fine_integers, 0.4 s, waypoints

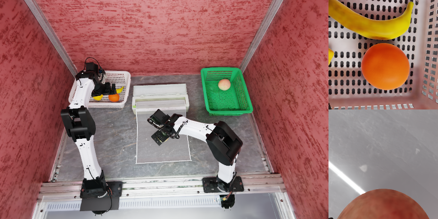R 267 -9 42, 18 20 -96, 67 -74 -3, 90. L 524 315 113, 34 -13 -93, -1 -99 14, 91. Camera -115 -1 948, 52 -2 -85, -4 -100 0
26703,-882,4190,-27978,-10743,-3718,8995,52386,31504,11346,29568,239,5246,9080

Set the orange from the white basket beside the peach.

25888,-1985,7295,-28060,-10773,-3534,9054,55227,30213,3864,29633,310,4981,9080
